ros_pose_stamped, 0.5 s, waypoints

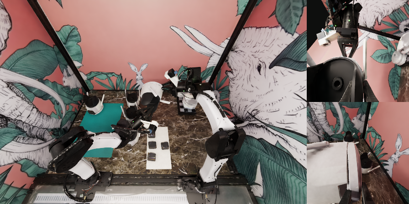R 431 -65 345, 25 92 -30, 97 -23 10, 15. L 325 -10 276, 67 -67 31, 4 -39 -92, 16. Camera -56 -34 795, 64 3 -77, 6 -100 1
right_pose: {position: {x: 0.4308, y: -0.0652, z: 0.3449}, orientation: {x: -0.614, y: -0.525, z: -0.487, w: 0.332}}
right_gripper: {position: 0.0153}
left_pose: {position: {x: 0.3248, y: -0.0099, z: 0.2763}, orientation: {x: -0.291, y: 0.509, z: -0.782, w: 0.214}}
left_gripper: {position: 0.0163}

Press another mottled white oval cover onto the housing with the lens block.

right_pose: {position: {x: 0.4037, y: -0.0538, z: 0.3534}, orientation: {x: -0.580, y: -0.546, z: -0.473, w: 0.377}}
right_gripper: {position: 0.0000}
left_pose: {position: {x: 0.3478, y: 0.0073, z: 0.2619}, orientation: {x: -0.330, y: 0.510, z: -0.763, w: 0.221}}
left_gripper: {position: 0.0002}
